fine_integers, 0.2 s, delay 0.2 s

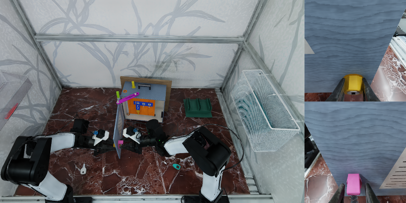R 244 80 132, 1 96 -27, 100 -1 0, 29. L 242 122 112, 1 -96 -29, -100 0 -1, 27. Camera -151 -43 902, 65 -2 -76, -1 -100 2
24354,7972,13170,-14156,-13954,-10755,2893,24227,12199,11189,14164,-14273,10719,2668

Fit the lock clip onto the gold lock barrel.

24326,8054,13917,-13874,-13948,-10946,2976,24227,12199,11189,14164,-14274,10719,0
